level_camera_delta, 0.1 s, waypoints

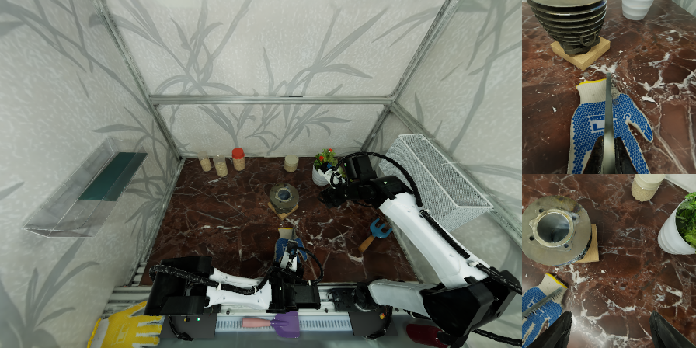R 255 567 373, -26 84 48, 84 -6 54, 70. L 108 698 184, 26 52 81, 96 -6 -27, 8. Camera 798, 0 77 64, 100 0 0

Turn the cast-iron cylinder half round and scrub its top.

R492501498498503508501 L492544489500503508497
